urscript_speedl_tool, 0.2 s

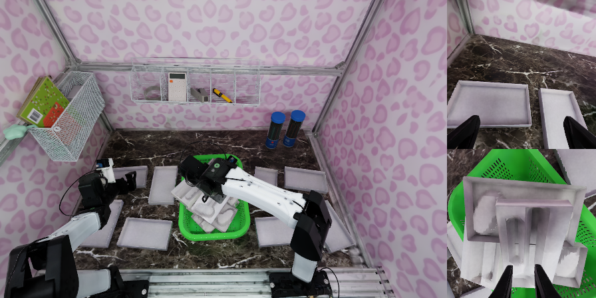R -22 677 389, 4 88 47, 82 24 -52, 22. L -392 731 473, 3 41 91, 98 -18 5, 91. Camera 876, 1 77 64, 100 -1 0

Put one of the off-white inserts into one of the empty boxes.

speedl(in_tool([0.000, 0.000, 0.000, -0.02, -0.01, 0.00]), a=5) # right
rq_move(194) # right
speedl(in_tool([0.000, 0.000, 0.000, 0.00, 0.00, 0.00]), a=5) # left
rq_move(0) # left
